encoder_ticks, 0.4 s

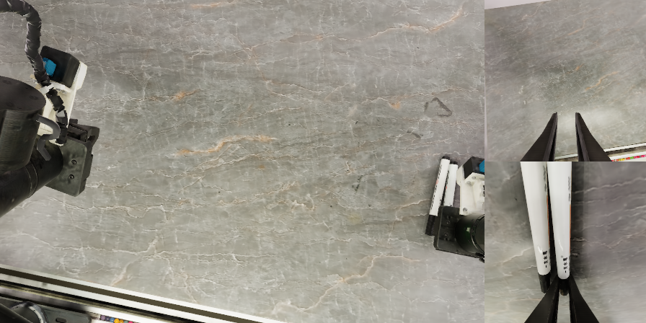R joints -7 100 55 -44 0 -8, 281 -336 13, 0 0 -100, 1 -100 0, 13. L joints -18 71 66 -54 -6 -8, 299 223 211, 51 -8 -86, -15 -99 0, 24. Camera 233 9 748, 13 2 -99, 20 -98 1
1971,3189,2670,1544,2049,1961,13,1842,2851,2800,1436,1984,1952,24

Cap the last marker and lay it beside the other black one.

1967,3206,2668,1537,2048,1963,26,1841,2851,2800,1436,1984,1952,24
